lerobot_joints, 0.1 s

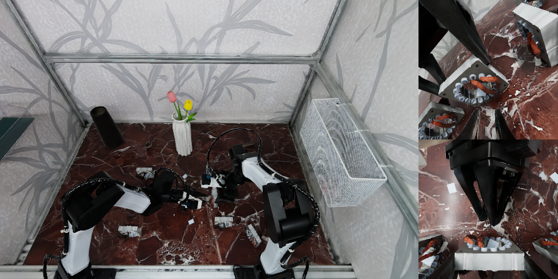R joints 13 99 65 -51 -32 -81, 285 -146 74, -6 54 -84, 100 9 -1, 67. L joints -42 120 50 43 38 59, 280 -92 41, 9 -92 -37, -78 16 -60, 19. Camera -102 -110 867, 64 -1 -76, 0 -100 1
{"right_j1.pos": 13.4, "right_j2.pos": 99.4, "right_j3.pos": 64.7, "right_j4.pos": -51.4, "right_j5.pos": -32.1, "right_j6.pos": -81.2, "right_grip.pos": 71, "left_j1.pos": -41.8, "left_j2.pos": 119.8, "left_j3.pos": 50.1, "left_j4.pos": 43.0, "left_j5.pos": 38.2, "left_j6.pos": 58.7, "left_grip.pos": 20}

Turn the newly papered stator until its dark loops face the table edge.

{"right_j1.pos": 13.4, "right_j2.pos": 99.4, "right_j3.pos": 64.7, "right_j4.pos": -51.4, "right_j5.pos": -32.1, "right_j6.pos": -81.2, "right_grip.pos": 61, "left_j1.pos": -41.4, "left_j2.pos": 117.8, "left_j3.pos": 49.3, "left_j4.pos": 43.1, "left_j5.pos": 39.3, "left_j6.pos": 59.8, "left_grip.pos": 21}
